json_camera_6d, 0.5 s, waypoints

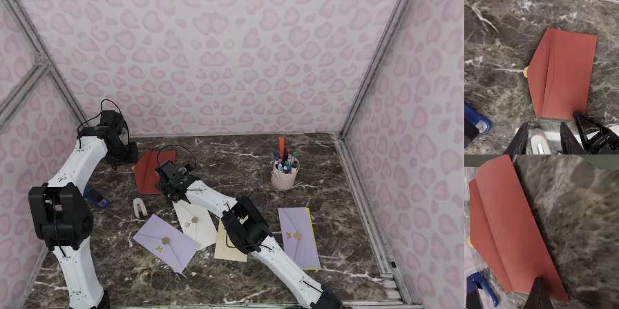R -264 133 1055, -50 12 86, 66 69 29, 0. L -369 20 971, 0 29 96, 98 -17 5, 34. Camera 917, 0 -63 -78
{"right": {"position": [-0.264, 0.133, 1.055], "rotation": [0.562, -0.710, 0.424, 0.661, 0.694, 0.285], "gripper": 0.000}, "left": {"position": [-0.369, 0.020, 0.971], "rotation": [-0.182, -0.941, 0.285, 0.983, -0.175, 0.052], "gripper": 0.034}}

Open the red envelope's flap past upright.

{"right": {"position": [-0.240, 0.126, 1.022], "rotation": [0.529, -0.737, 0.422, 0.716, 0.654, 0.243], "gripper": 0.000}, "left": {"position": [-0.355, 0.039, 0.943], "rotation": [-0.280, -0.920, 0.274, 0.959, -0.254, 0.128], "gripper": 0.045}}
